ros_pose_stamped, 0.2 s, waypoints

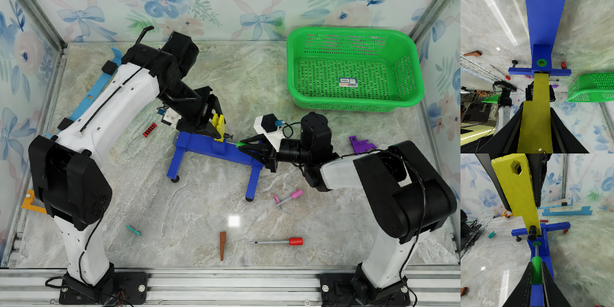R 335 -27 101, 21 95 -22, 95 -25 -17, 14. L 346 37 180, -15 -60 -79, 97 -26 1, 37. Camera -2 0 844, 39 1 -92, 0 -100 -1
right_pose: {position: {x: 0.3348, y: -0.0275, z: 0.1012}, orientation: {x: -0.649, y: -0.434, z: -0.449, w: 0.434}}
right_gripper: {position: 0.0142}
left_pose: {position: {x: 0.3459, y: 0.0368, z: 0.1802}, orientation: {x: 0.749, y: 0.576, z: -0.258, w: 0.202}}
left_gripper: {position: 0.0369}

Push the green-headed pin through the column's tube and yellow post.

right_pose: {position: {x: 0.3397, y: -0.0189, z: 0.1051}, orientation: {x: -0.608, y: -0.491, z: -0.506, w: 0.366}}
right_gripper: {position: 0.0000}
left_pose: {position: {x: 0.3457, y: 0.0360, z: 0.1825}, orientation: {x: 0.752, y: 0.572, z: -0.260, w: 0.202}}
left_gripper: {position: 0.0356}
